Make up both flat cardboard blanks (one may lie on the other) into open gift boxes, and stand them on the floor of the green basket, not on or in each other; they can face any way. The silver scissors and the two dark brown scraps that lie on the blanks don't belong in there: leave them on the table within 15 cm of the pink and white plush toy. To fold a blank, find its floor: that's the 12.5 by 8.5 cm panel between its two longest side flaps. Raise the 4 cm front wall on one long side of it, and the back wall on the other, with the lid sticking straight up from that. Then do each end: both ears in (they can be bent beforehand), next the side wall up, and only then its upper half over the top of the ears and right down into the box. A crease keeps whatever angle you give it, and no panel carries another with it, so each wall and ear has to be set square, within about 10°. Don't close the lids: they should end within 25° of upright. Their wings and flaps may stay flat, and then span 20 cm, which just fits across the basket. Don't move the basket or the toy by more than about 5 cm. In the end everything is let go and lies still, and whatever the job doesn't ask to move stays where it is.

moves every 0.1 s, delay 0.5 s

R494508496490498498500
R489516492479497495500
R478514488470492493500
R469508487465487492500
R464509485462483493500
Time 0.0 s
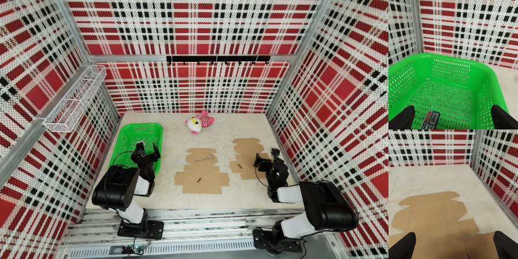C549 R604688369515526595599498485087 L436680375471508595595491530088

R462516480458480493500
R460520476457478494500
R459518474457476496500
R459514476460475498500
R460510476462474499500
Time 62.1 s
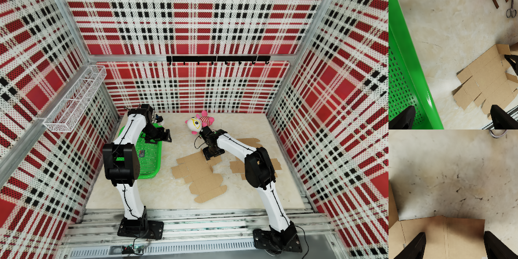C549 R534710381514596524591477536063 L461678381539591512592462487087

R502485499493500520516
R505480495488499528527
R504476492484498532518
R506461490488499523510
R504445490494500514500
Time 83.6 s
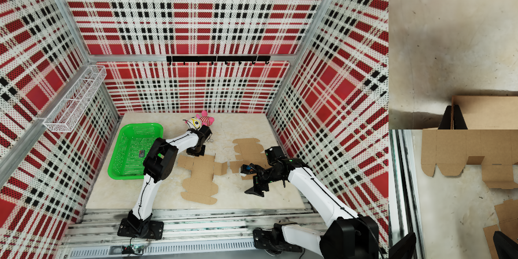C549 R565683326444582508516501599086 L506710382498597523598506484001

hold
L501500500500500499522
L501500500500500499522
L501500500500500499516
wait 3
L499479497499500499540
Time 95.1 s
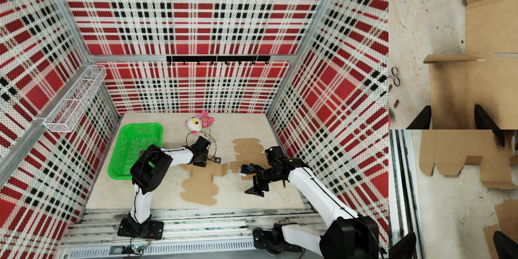C549 R565683326444582508516501599086 L520708374536582544483552417049

L486506463439499514488
L487494468444499511491
L493493479460498507483
L498493490475498502487
L496493487484499501460
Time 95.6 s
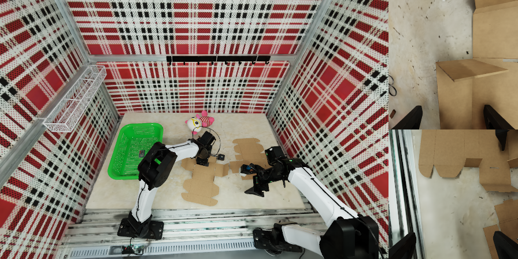C549 R565683326444582508516501599086 L524709376530592526479533408069

L496493485489500500460
L496494487492500500469
L497496492495500500490
L498496494496500499500
L498496494496500499500
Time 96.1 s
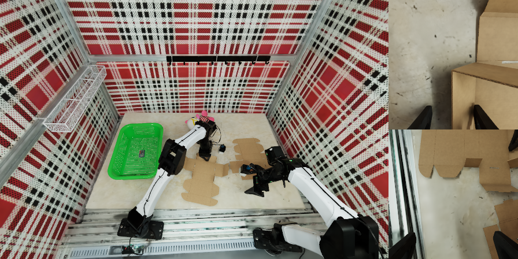C549 R565683326444582508516501599086 L525711378522596484480488403039

L499496495497500499500
L499495494513499496500
L500493494529499494500
L501492497528499494500
L512492516525499495500
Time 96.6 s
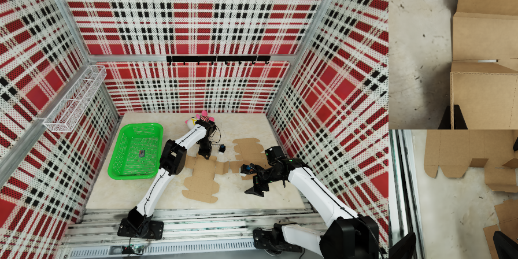C549 R565683326444582508516501599086 L524711375521595479480483404002

L520492530520498494500
L513492524514497496500
L507492515510497498500
L505492511508498499500
L504492508506498499500
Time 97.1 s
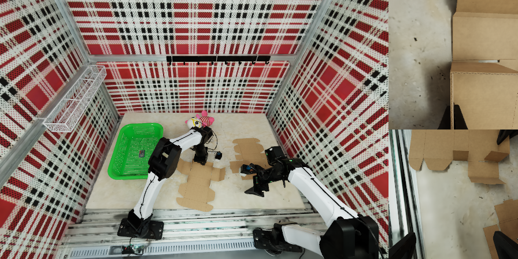C549 R565683326444582508516501599086 L519711366522597486479491403002

L503492505504499499500
L502493502503499499500
L501493502
L501494501
L501495501
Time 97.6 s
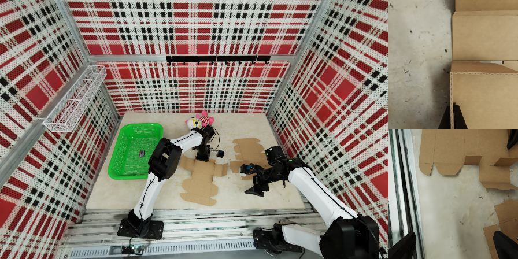C549 R565683326444582508516501599086 L522711372525597498480503402001

L501497499
L501498498
L500498498
L500498498
L500499498
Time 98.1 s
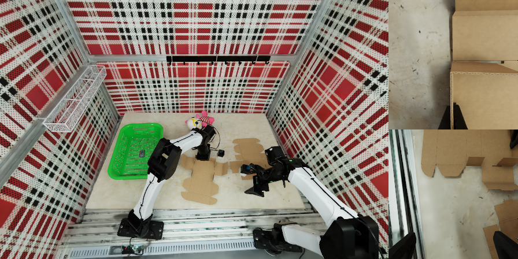C549 R565683326444582508516501599086 L523710373525597502481506402001

L500499498
L500500498
L500500498
L500500498
hold
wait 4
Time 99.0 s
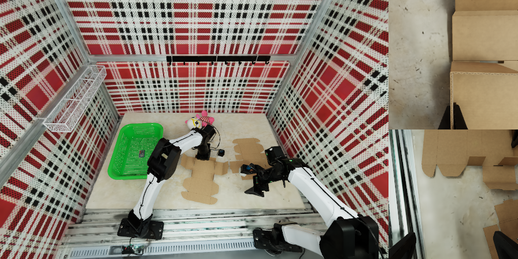C549 R565683326444582508516501599086 L523709373525597502481507402001

hold
hold
L500500501500501500522
L500500501500500500522
L501500501500500500516
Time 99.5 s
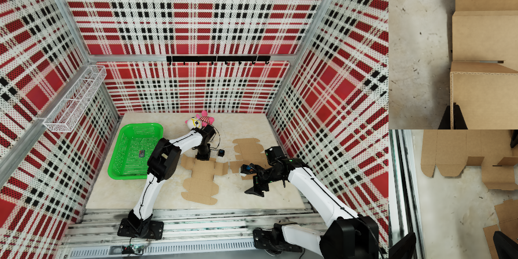C549 R565683326444582508516501599086 L523709373525597501481506402001

hold
hold
hold
L499481499
L498463496499499500500
L497461495496494500500
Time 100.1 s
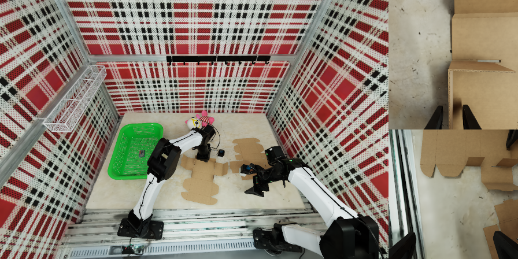C549 R565683326444582508516501599086 L523709372525597501481506402022

L497464494493489499500
L494479490484473500500
L492493487476460501500
R488504505501504498500 L489500483470447503500
R476508510503508497500 L486505482466440505500
R451515510503510496500 L483511481463436508478
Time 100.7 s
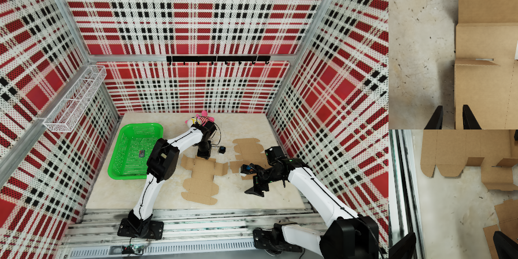C549 R565683326444582508516501599086 L524700373526596501482506402022

R435519509503512497500 L483512480462435509478
R423520508504512498500 L485515482463436511492
R419521509503513498500 L486517482463438513500
R422524507504512499500 L488521486467446513500
R425522506505511500500 L490526489471454512500
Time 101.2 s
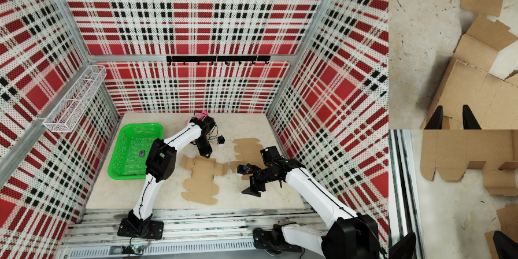C549 R559685326445583508516501599086 L522693369529595491531481407015

R437515508508508504500 L493536495480469509500
R446511510509505508500 L495544499487481506500
R465514511508504508500 L496550500493490504500
R477519511507503507500 L496552500497495503500
R488522509504503503500 L495548500498497503500
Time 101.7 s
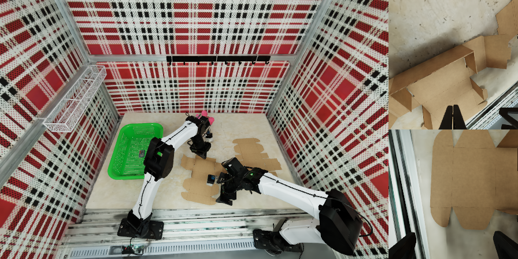C549 R530697319453588505516503599086 L519692365534592479582460460000

R494523506502502499500 L495544501497498504500
R495518504501501499500 L495536501497498504500
R498516502501501499500 L493533498496498505500
R497509502 L492528496496498505500
R499507501 L492524496496498505500
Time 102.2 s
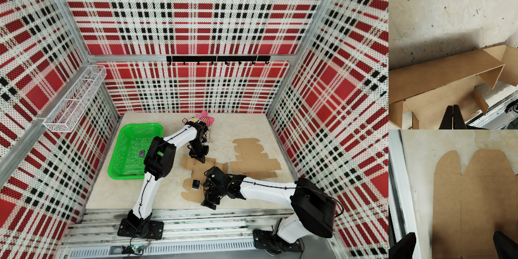C549 R516706319451587510518499598086 L518702363535590475590460480000

R501507500 L492523496496498505500
R501507499 L491523496496498505500
R501507499 L491523496496498505500
R501507499 L491522495496498505500
R502507499 L492519496496499505500
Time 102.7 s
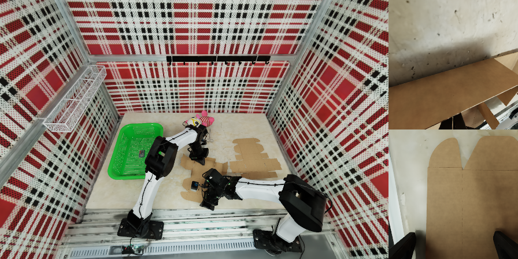C549 R515712320452587510519500598086 L518707364535590475589460480000

R503507498 L494512499498499504500
R504507498 L496506501
R504506498 L496506501
R505506497499500497500 L497505501
R505506497499500497500 L497505500
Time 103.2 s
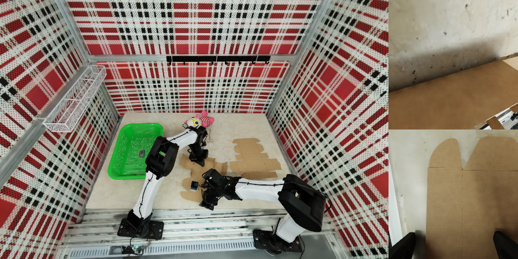C549 R514712320451587511519498598086 L518711363534590473590461482000

R504506497499500497500 L497505501
R504506497499499497500 L497505501
R504506497499499497500 L497505501
R504506497 L497505501
R504506497499500497500 L497505500
R504506497499500497500 L497505500
R504506497499499497500 L497505500
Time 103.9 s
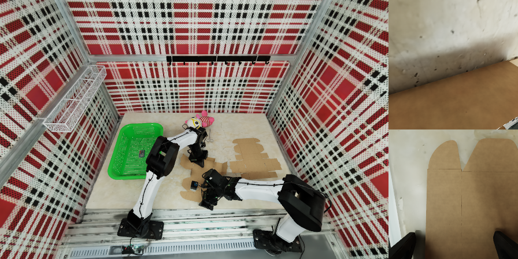C549 R514712320451586511520498598086 L517712362534590472590461483000

R503504502499500497488 L497507500
R501503506499500497488 L497509501
R502503506499500497489 L497509500
R503503504499500497500 L497509500
R505503503498500497494 L497509500
R505503504498500498500 L497509501
R505502502494500498493 L497509500
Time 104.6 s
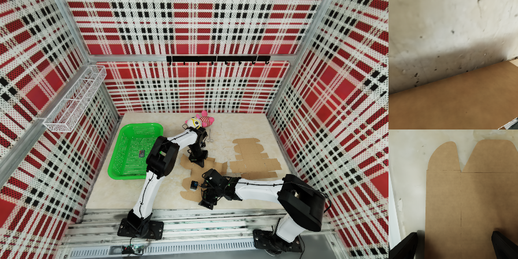C549 R513712321450586512520498598079 L517712362533590472591461483000

R504502501490501499495 L497509500
R505501498482501500492 L497509500
R506500495476500501495 L497509500
R508498493467500503492 L497509500
R509495491460499504495 L497509500
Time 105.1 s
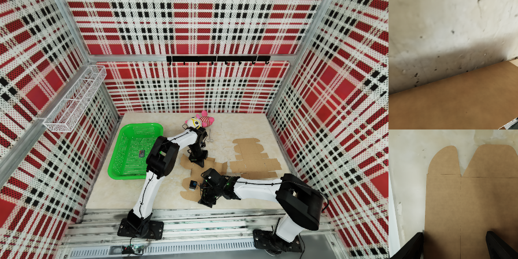C549 R512712321450586511518498598068 L517712362533590472591461483000

R508493494457500505493 L497509500
R508492496457500506495 L497509500
R507495498472501503495 L497509500
R506498501488501500500 L497509500
R502494506513503494522 L497509499
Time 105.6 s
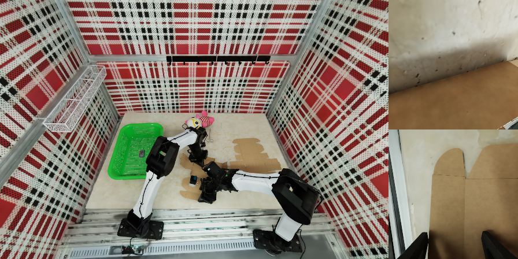C549 R512710320446583490517523596058 L517712362534590472590461483000

R498489511531505490522 L497509500
R499492517547506487507 L497509500
R500494527557507488495 L497509500
R501492528556507491489 L497509500
R500488526553506493492 L497509499
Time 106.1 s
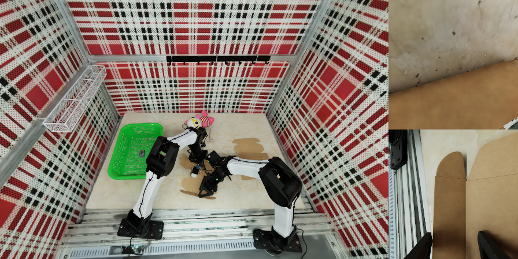C549 R512707322439569462515558580054 L517712362534590472590461483000

R499487519539504496483 L497509500
R497487512526502499487 L497509500
R497486513516502502460 L497509499
R498487515511502502460 L497509500
R499487514508502502469 L497509500
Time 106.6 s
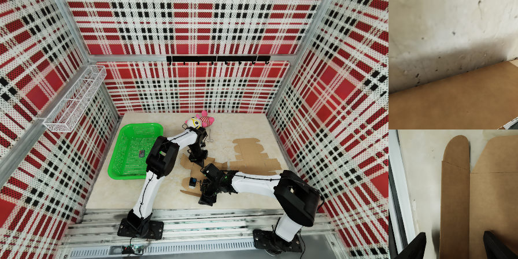C549 R513711319453588501519509598061 L517712362534590472590461483000

R498489505503500503491 L497509500
R497490500501498503500 L497509500
R497490500501498503500 L497509500
R497490499501498503500 L497509500
R498492501489499504500 L497509500
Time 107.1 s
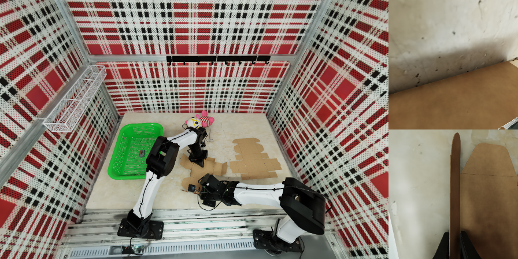C549 R513711321457586526520482596006 L517712362534590472590461483000

R500493503478499505500 L497509500
R498494501479499505500 L497509500
R496496500485499503500 L497509500
R495498500493500502500 L497509500
R495499500496500501500 L497509500
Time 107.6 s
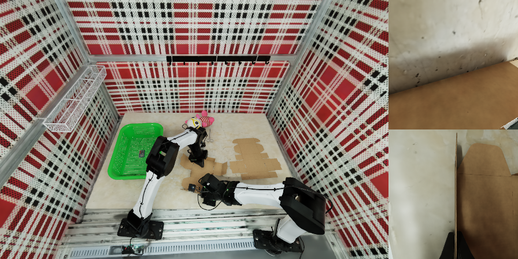C549 R513711322457586526520481596001 L517712362534590472591461483000

R496499501497500501500 L497509500
R496499501497501501500 L497509500
R496499501 L497509500
R496499502 L497509500
R497499502 L497509501
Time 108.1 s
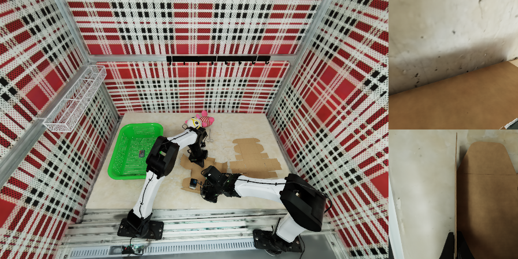C549 R514709322454588512519497598001 L517712362534590472590461484000

R498499502 L497509501
R499499502 L497509501
R499499502 L497509501
L497509501
L497509501
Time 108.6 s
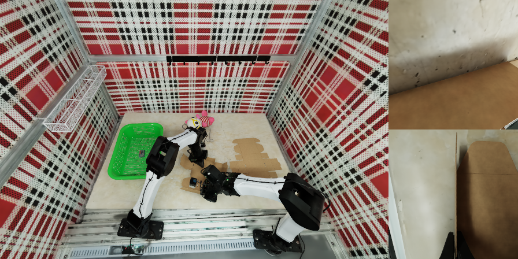C549 R514709322453588509521501598001 L517712362534590472591461484000

L497509501
L497509501
L497509501
L497509501
L497509501
R500490499 L497509501
R501481497 L497509501
R503470496 L497509501
R504460496500499500500 L497509501
R506453498 L497509501
R507453499498497500500 L497509501
R508458502497496500500 L498509501
R509462503496496500500 L498509501
R510467505495495499500 L498508502
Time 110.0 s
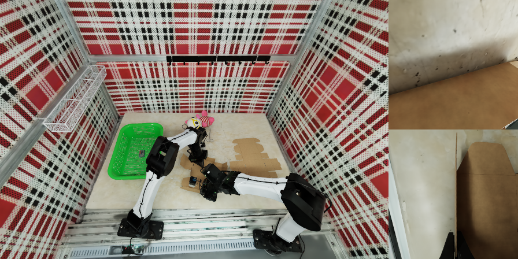C549 R513705322454588509521501598001 L517711362534590472590461484000

R510470507494495499500 L498509502
R509472509492495500500 L498509502
R508473510491494500500 L498509502
R508475513492494501500 L498509503
R509475517493494502500 L498509503502501502500
